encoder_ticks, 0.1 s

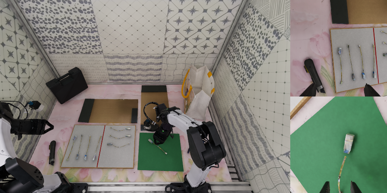R joints 22 98 62 -57 -18 -34, 237 -152 61, -17 27 -95, 79 -53 -30, 28. L joints 39 76 76 -79 27 40, 236 400 229, 42 -25 -87, -11 -97 22, 63. Camera -116 -79 896, 63 0 -77, 0 -100 0
2303,3159,2752,1400,1846,1660,28,2492,2910,2917,1150,2352,2502,63

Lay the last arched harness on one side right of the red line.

2284,3182,2755,1378,1805,1625,28,2492,2910,2917,1150,2352,2502,62
